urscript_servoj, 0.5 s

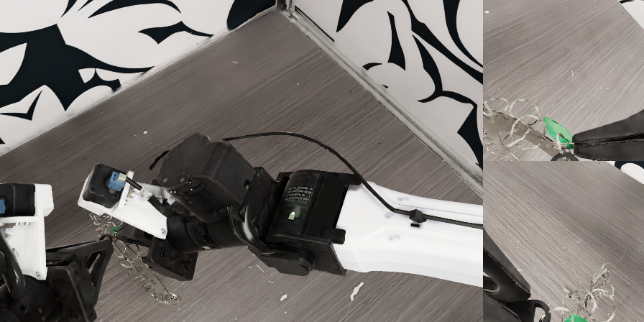R joints 31 93 71 -14 -11 -7, 389 -23 217, 58 57 -58, 70 -71 0, 2. L joints -26 97 79 -20 29 -8, 387 18 227, 37 -73 -57, -64 -65 42, 17. Camera 136 -4 753, 41 -30 -86, -59 -81 0
servoj([0.5414, 1.6203, 1.2449, -0.2516, -0.1925, -0.1219]) # right
rq_move(250) # right
servoj([-0.4504, 1.6940, 1.3779, -0.3524, 0.4992, -0.1384]) # left
rq_move(209) # left

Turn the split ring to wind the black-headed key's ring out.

servoj([0.5406, 1.6202, 1.2438, -0.2481, -0.2158, -0.1245]) # right
rq_move(255) # right
servoj([-0.4504, 1.6940, 1.3779, -0.3507, 0.4992, -0.1384]) # left
rq_move(253) # left
